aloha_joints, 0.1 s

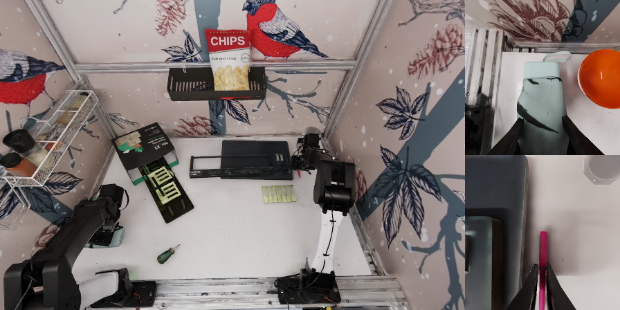R joints -9 127 90 -24 -5 -7, 522 -378 22, 48 0 -88, -2 -100 -1, 10. L joints 7 68 40 -59 -30 -84, 166 413 90, -3 52 -85, 100 3 -2, 41. Camera -131 -52 874, 65 -1 -76, -2 -100 0
[0.119, 1.185, 0.698, -1.025, -0.529, -1.465, 0.46, -0.154, 2.215, 1.570, -0.421, -0.094, -0.125, 0.12]

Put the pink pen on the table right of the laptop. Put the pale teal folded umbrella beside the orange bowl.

[0.120, 1.181, 0.711, -1.036, -0.602, -1.479, 0.31, -0.161, 2.224, 1.573, -0.406, -0.083, -0.119, 0.00]
